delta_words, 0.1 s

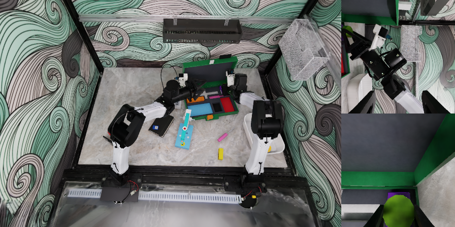R 332 884 713, -12 62 78, 99 -1 17, 39. L 156 712 577, 91 -1 42, -1 -100 0, 61. Camera 956, -1 86 51, 100 1 0

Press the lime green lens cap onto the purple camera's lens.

R down 6 tipnear 1 close 13 L right 0 tipaway 0 open 1
